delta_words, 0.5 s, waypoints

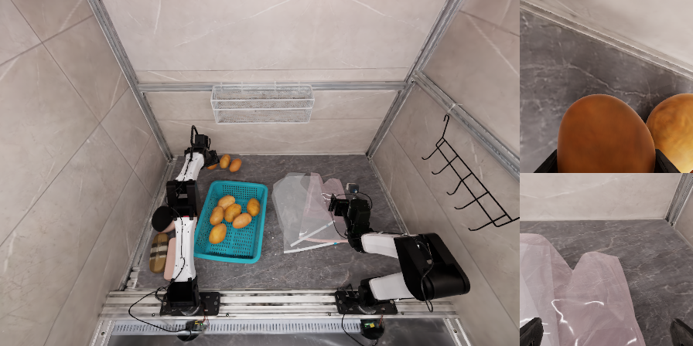R 357 757 504, 13 32 94, 99 -5 -12, 92. L -270 812 767, -3 82 57, 93 -18 32, 62. Camera 879, 0 76 65, 100 1 0

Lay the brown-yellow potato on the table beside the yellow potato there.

R right 0 L left 2 down 22 away 12 tipaway 3 ccw 1 tipright 1 close 4
